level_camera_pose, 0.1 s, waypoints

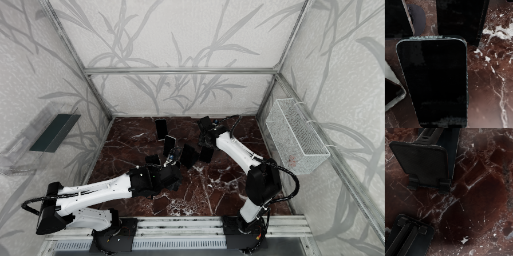R 98 718 499, 6 87 48, 96 9 -28, 71. L -105 706 312, 18 78 61, 92 9 -38, 93. Camera 890, 0 76 64, 100 0 0
R524680375506587548596509472071 L474677328518578561592509462093

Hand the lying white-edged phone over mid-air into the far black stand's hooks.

R521684379515585550596500471056 L471680327521585548593498462095
